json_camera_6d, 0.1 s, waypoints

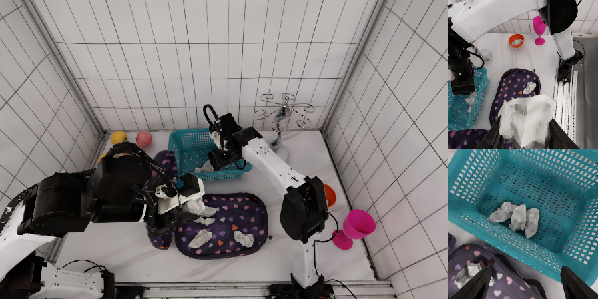R -9 35 887, -27 26 93, 84 -41 36, 75. L -73 126 518, 72 18 67, 25 83 -50, 41. Camera 887, 0 -64 -76
{"right": {"position": [-0.009, 0.035, 0.887], "rotation": [-0.472, -0.875, 0.106, 0.839, -0.409, 0.360], "gripper": 0.075}, "left": {"position": [-0.073, 0.126, 0.518], "rotation": [0.643, -0.526, -0.556, 0.250, 0.831, -0.496], "gripper": 0.041}}

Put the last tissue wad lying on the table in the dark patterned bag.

{"right": {"position": [-0.004, 0.032, 0.900], "rotation": [-0.445, -0.887, 0.123, 0.862, -0.386, 0.330], "gripper": 0.075}, "left": {"position": [-0.072, 0.126, 0.519], "rotation": [0.647, -0.520, -0.558, 0.245, 0.834, -0.494], "gripper": 0.000}}
